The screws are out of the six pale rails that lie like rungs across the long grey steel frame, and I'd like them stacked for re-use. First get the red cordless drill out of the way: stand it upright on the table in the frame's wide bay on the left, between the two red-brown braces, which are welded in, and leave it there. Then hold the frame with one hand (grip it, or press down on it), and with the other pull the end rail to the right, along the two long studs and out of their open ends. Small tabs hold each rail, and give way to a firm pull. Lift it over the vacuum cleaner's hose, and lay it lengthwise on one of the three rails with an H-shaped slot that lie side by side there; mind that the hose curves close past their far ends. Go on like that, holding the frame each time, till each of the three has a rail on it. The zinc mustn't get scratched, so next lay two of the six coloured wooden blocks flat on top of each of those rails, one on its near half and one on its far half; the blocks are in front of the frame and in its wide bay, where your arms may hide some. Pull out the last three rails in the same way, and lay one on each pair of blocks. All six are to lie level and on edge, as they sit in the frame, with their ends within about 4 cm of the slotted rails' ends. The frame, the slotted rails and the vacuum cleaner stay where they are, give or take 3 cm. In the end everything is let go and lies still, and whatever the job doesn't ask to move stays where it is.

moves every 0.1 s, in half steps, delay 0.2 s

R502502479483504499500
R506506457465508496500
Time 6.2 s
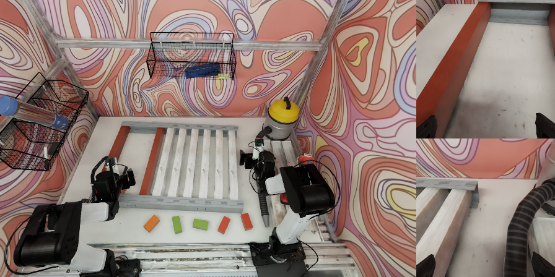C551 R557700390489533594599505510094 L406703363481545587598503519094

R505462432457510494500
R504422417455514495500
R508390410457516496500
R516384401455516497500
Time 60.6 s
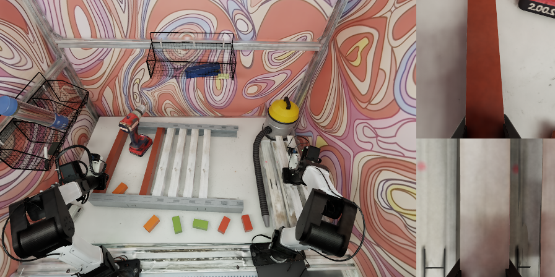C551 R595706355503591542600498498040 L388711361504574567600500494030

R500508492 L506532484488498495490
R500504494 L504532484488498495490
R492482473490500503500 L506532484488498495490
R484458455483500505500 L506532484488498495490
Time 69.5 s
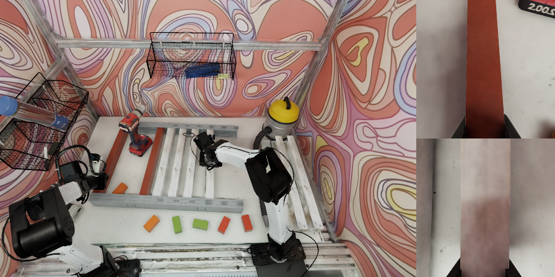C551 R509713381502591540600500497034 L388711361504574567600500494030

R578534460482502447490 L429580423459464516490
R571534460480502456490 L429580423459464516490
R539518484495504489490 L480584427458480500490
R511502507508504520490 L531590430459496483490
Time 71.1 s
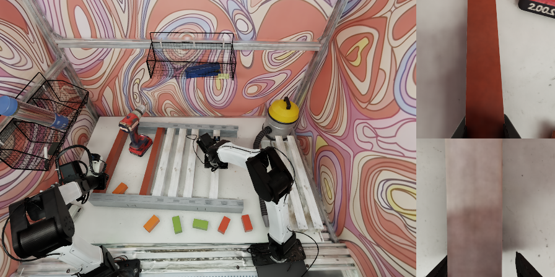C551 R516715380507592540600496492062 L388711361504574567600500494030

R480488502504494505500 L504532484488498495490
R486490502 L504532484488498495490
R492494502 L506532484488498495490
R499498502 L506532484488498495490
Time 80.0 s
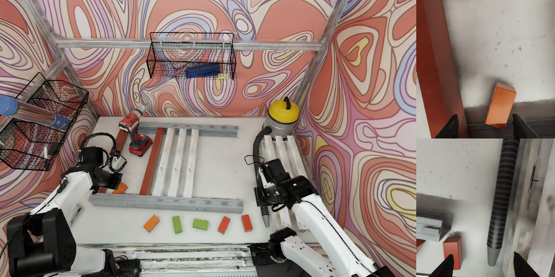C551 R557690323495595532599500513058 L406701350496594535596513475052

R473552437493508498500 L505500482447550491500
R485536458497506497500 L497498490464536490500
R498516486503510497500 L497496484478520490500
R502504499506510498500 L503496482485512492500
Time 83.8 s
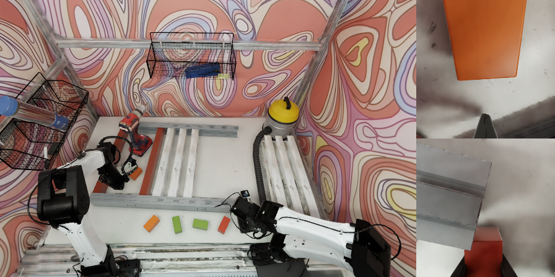C551 R545718310495596527598500517029 L408719349506600497587493451000

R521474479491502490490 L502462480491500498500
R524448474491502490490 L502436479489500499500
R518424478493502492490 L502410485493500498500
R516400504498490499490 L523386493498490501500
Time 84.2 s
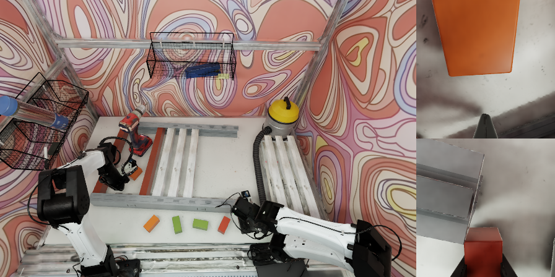C551 R547716309499597524598497517029 L409717346507599492587490452000

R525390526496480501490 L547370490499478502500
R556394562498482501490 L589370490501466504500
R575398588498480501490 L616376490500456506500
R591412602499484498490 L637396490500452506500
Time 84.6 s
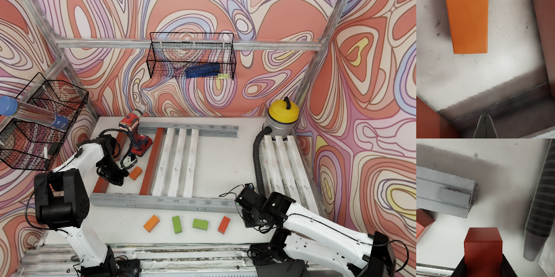C551 R548702313496597526599500517029 L413705348506600493589491456000

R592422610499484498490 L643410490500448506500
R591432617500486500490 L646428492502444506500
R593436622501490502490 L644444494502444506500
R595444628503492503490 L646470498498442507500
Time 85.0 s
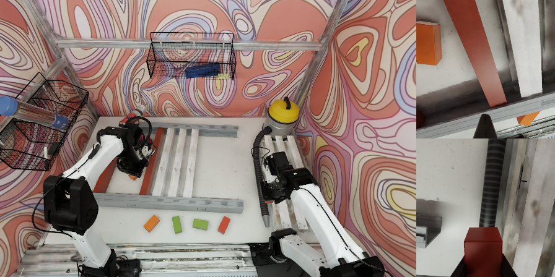C551 R566689331499597526600499508029 L438690349505600497595494469000

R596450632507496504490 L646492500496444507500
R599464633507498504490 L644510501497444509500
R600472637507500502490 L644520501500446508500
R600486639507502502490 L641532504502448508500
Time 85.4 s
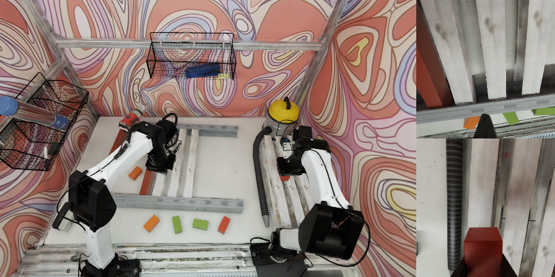C551 R586682354500597523600499503029 L470686349505600498599494492000

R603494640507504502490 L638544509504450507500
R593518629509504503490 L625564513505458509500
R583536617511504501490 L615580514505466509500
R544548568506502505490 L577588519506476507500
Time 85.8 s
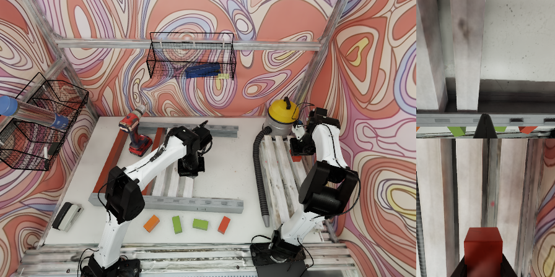C551 R605683376502597524600498499029 L497694348506600498599495510000

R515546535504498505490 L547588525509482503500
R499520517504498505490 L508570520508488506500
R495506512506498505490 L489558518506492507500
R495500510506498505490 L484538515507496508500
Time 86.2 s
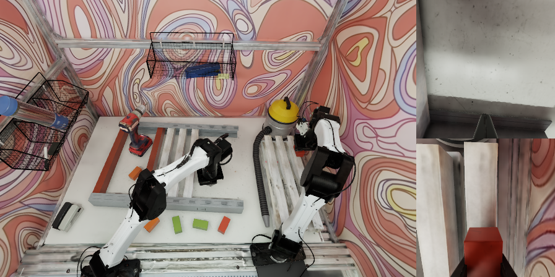C551 R611692383502597524600498498029 L509709347504600497598497518000

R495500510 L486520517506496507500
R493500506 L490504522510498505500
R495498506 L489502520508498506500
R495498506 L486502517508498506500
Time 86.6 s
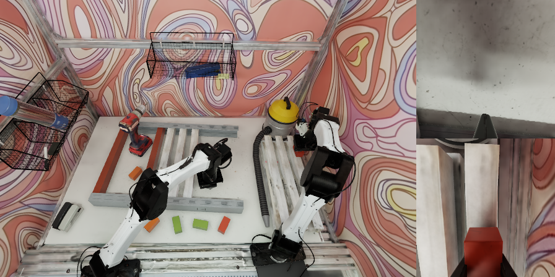C551 R611692384502597525600499498029 L508714347503600497598497520000

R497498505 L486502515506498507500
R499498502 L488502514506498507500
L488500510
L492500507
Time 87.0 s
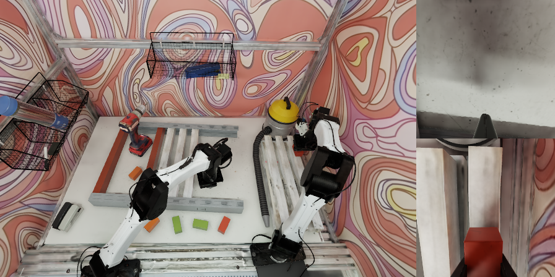C551 R610692384500597526600500499029 L508714348502600500598498520000

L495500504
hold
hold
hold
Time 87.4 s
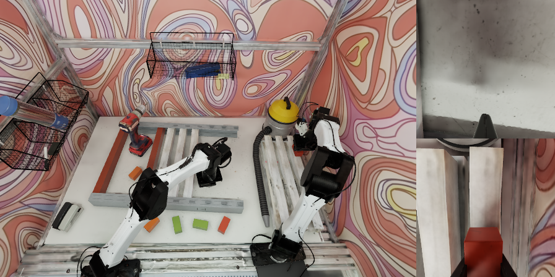C551 R610692384500597526600501499029 L507714349500600501598499521000

hold
R501510504 L492472494496504501540
R504522507 L483444491495506504540
R502528501 L451408504500520500540
R499534496496500499490 L421384515506534498519
R497528490 L381380521508544498512
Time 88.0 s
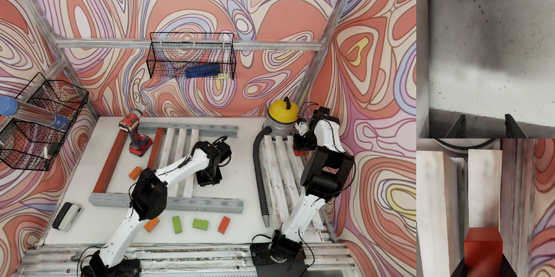C551 R611693385500596526600500498029 L506711349500600501598500520042

R497520490 L362368527513550494500
R498516492496502499519 L350382528517556495500
R498514492496500499519 L348404529519560494500
R498514492496500499518 L347436531520564496500
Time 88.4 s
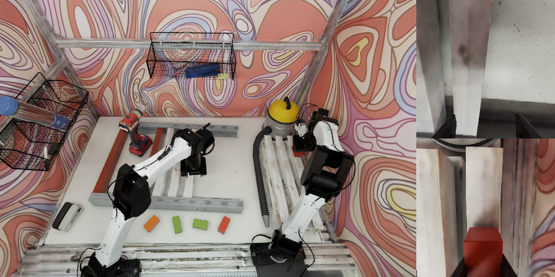C551 R611695385500596526600500498029 L487696354500600502600500506057

R497516490 L350454537522566496500
R498514492 L352474542524566495500
R498510494 L357486547527566492500
R496486487494500502500 L362506548527564492500
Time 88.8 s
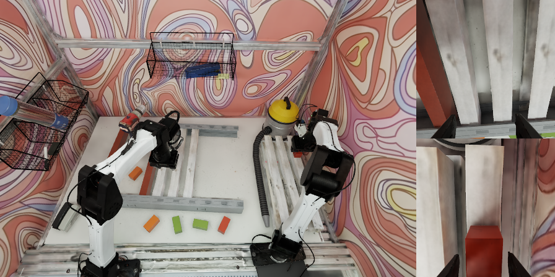C551 R611696384500597525600501498047 L455689359501600505598500482057

R493468477492500502500 L366520549529562491500
R493438477494500502500 L385536543525554493500
R496410487 L402544536523546493500
R477404471504508499511 L439532527519536492500
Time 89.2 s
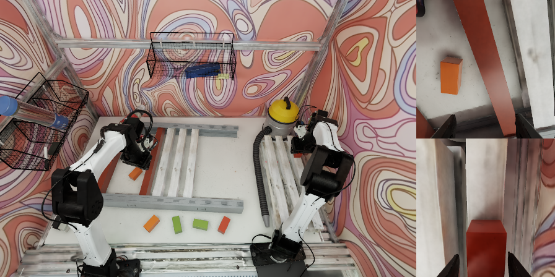C551 R610695382499598522600502498047 L428696363503600508593500464057

R453410449504518499511 L465524521514526492500
R412440409498526501507 L493508519514520492500
R384454393498530501500 L509504516510516493500
R367474383498532501500 L516502512508512491500
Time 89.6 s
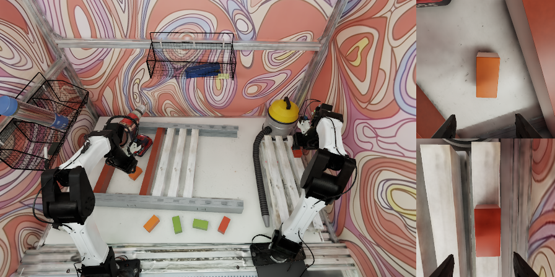C551 R608685379501597524600500494058 L417702364505599511590501456057

R371486384501536502500 L516498512508510491500
R378496386501540502500 L516498510508508491500
R383502389502542499500 L515498508506508492500
R386506392502544499500 L512498507507506494500
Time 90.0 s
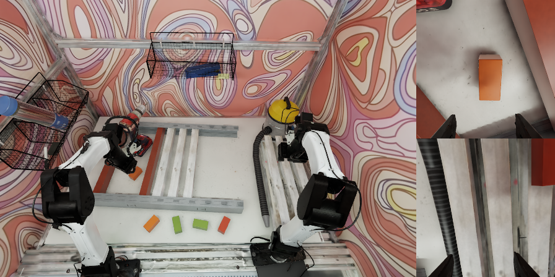C551 R585683360502598520599501485058 L417702365505599512588501453057

R388512390500546500500 L510496505505504496500
R390518391501550502500 L507496502
R390524391501552504500 L502492501
R390530391501552504500 L502492501
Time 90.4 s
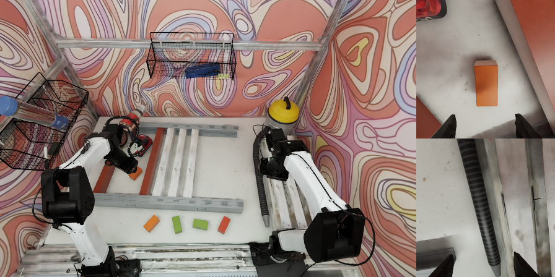C551 R561686341505598519596501473058 L418703365509599514587499451057

R392532390501550504500 L502492499
R391536395501548504500 L500492500
R392540399501546504500 L500492500
R402546410500540500500 L498492501
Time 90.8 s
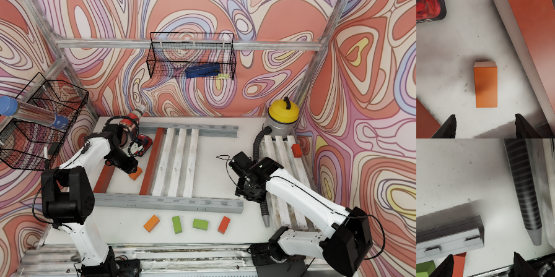C551 R539692323504599517593502464058 L418703366509599514587499450057

R411550420502534499500 L500494500
R439536443504526499500 L498494501
R461524460504518499500 L499496498
R485508484504514501500 L498498499
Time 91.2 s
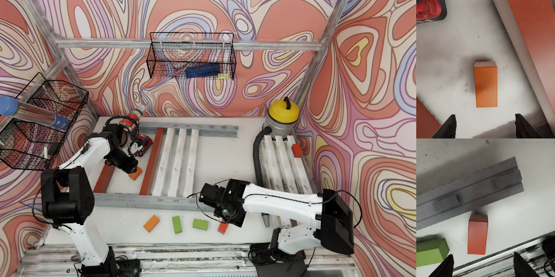C551 R522701307508599514590499457058 L418702366509599514587499450057

R496500495504510499500
R504494499504508499500
R506494498503506497500
R506492500
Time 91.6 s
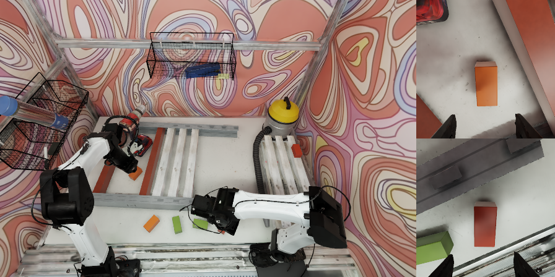C551 R520703305507599514588500452058 L418702366509598515587500450057

R506492500
R506492500
R506494500
R505494503
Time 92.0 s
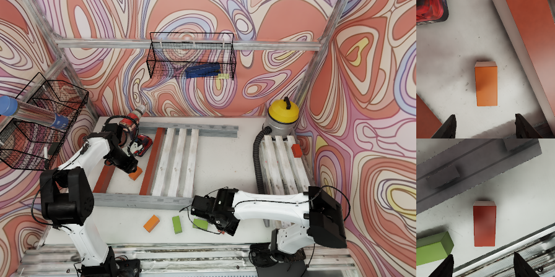C551 R520703305508599514587500451058 L418702366509598515587500450057

R503494503
R501496502
hold
hold
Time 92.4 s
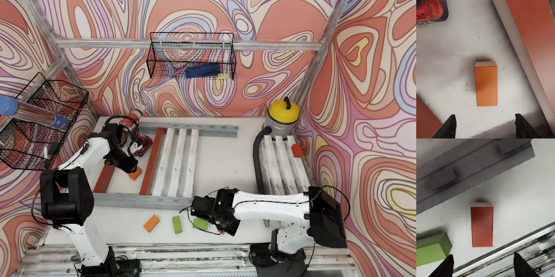C551 R521702305509598515587499451058 L418702366509598515587500450057

hold
R491516505502498506500 L500516508502500499500
R484532511502498508500 L503532518504500501500
R487550512502496508500 L504548522
R491564513502496506500 L505560524
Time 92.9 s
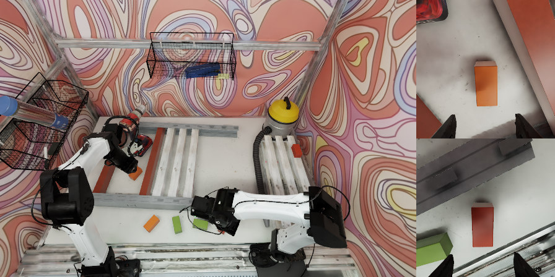C551 R520703306508598516587501451058 L418703365509598515587500450057

R496570514 L506570521
R496570516 L508578519
R504562513500498500500 L508572512498498499500
R509554510499498498500 L507566508496498499500
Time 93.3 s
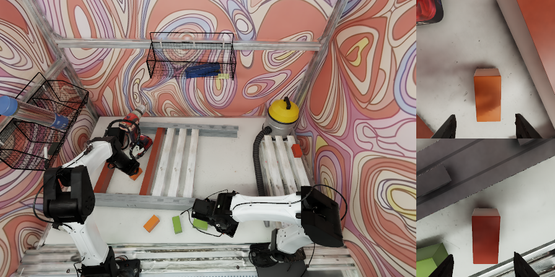C551 R520712306507598516587501452058 L419711367509598516587501450057

R507536508 L505546509
R504524505 L505532509
R501514504500498500460 L504522507498498499460
R503514503500498500460 L504520505498498499460
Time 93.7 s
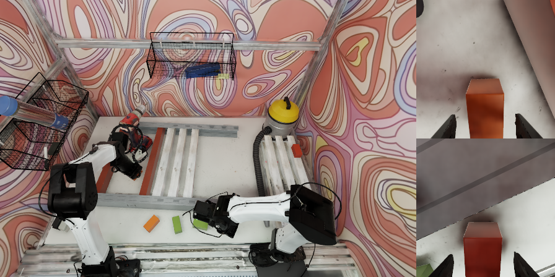C551 R521717307508598516587500452058 L419716367509598515587500450057

R505512503499498498460 L504520505498498499460
R505514503499498498473 L504520505498498499472
R507512502499498498473 L504520505498498499472
R507512502499498498473 L503520503498500499472
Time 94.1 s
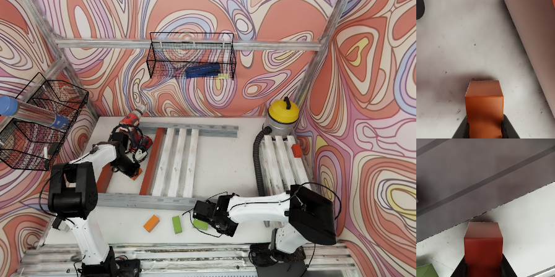C551 R521717307508598516588501452029 L419716367509598515587500450029

R518494497496500493490 L502502493494500500490
R527476492495500489490 L503486482491500498490
R526448490495500489490 L502460479489500499490
R521422487497500489490 L499434477489500499490
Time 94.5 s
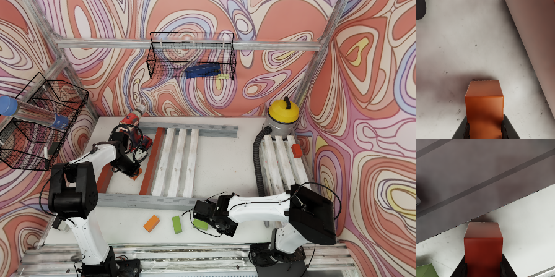C551 R522717307509598515588499452029 L419716367509598515587500451029

R537402483498494494490 L520402477494490500490
R565396474498488494490 L539380478498478501490
R619406466495476489490 L580368474501466502490
R650414463493466485490 L609364474503458503490
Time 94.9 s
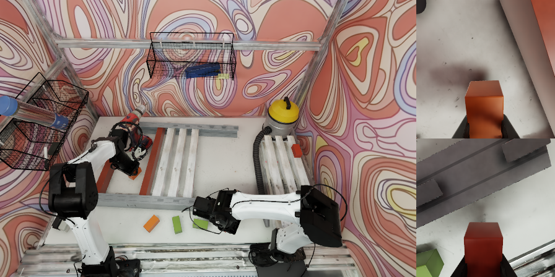C551 R524707307511598515588498452029 L420711365508599510588497453029

R666430475492456486490 L631380469505452503490
R675444483491448484490 L635400464502448501490
R666454498493436485490 L636420459502444501490
R652460506495420489490 L633432464504442501490
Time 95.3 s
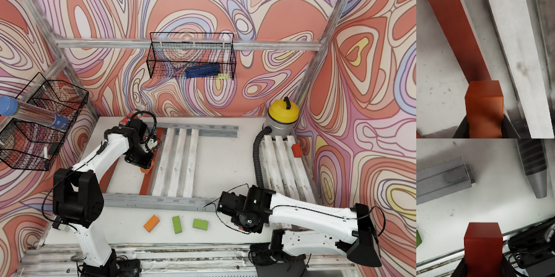C551 R545692304506598517594500465029 L445694363506599513594499467029

R652466525499426490490 L636456467502442501490
R651466542503428491490 L637482469499444502490
R668464564507442496490 L635508470497444503490
R694458582513452496490 L633520469497444505490
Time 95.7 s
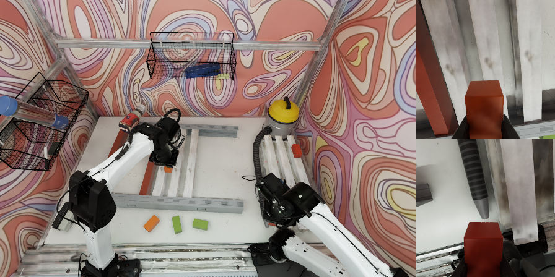C551 R566688306509598516597495477029 L468685359505598517599498483029

R714458607520456496490 L629532472499446504490
R733466622521456494490 L628540474501450504490
R717490625522454491490 L617560479501458504490
R682514621522452491490 L610574484503464503490
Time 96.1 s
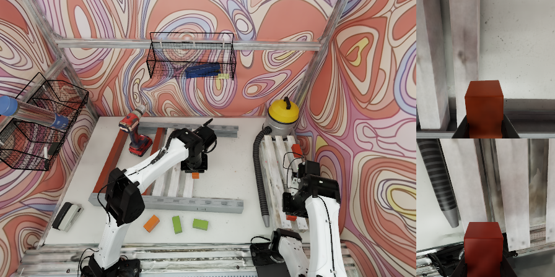C551 R588685313507599509597495478029 L499692353502599516600497506029

R595528588523454493490 L574580497504474501490
R529524556522466496490 L547582509508482498490
R502506535520480498490 L507562508505488503490
R494502523515488500490 L487550512504490505490
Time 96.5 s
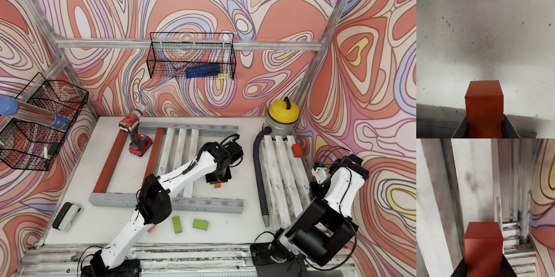C551 R610691324505599510600495493029 L517708349500599515599498516029

R496494522515494500490 L485526513504494505490
R496492522515496502490 L484514511504496505490
R493492519513496502490 L487502512506496505490
R493492519513496502490 L484500511504498505490
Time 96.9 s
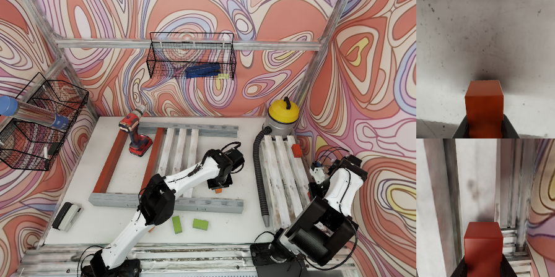C551 R610693324506599511600495497029 L517714349499599515598498519029

R494492514511498503490 L482498510504498505490
R495494512509498502490 L482496510504498505490
R496496507 L484496509
L490490509
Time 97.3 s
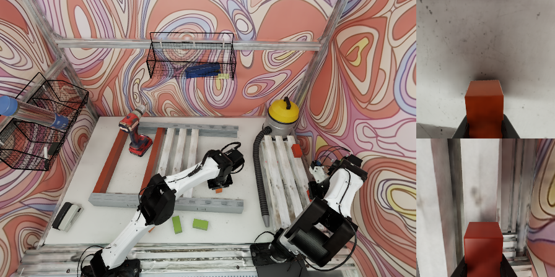C551 R610692326504599516600496498029 L516715349498599516598499519029

L493490506
L498490501
L499490498
L501490498
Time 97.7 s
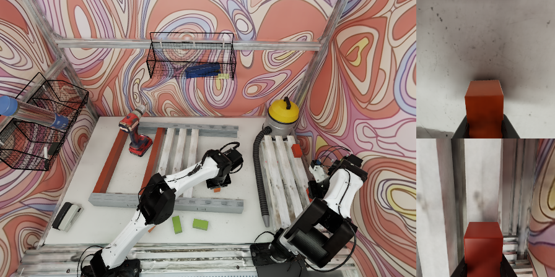C551 R609692327504598518600496498029 L515715351497598517598500520029

L501492498
L501492498
L501492498
L501492498
L501492498
L501492498
L501492498
L502494499
L502496499
hold
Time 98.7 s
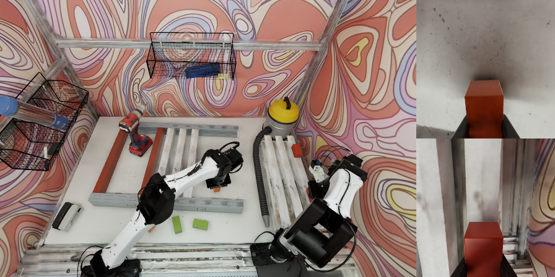C551 R609692327504598518600496498029 L515715351497598517598500520029

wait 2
R502510499 L502510501
R502518501 L503518503
R500522500 L502522499
R499522498500500500490 L499528498498500501490
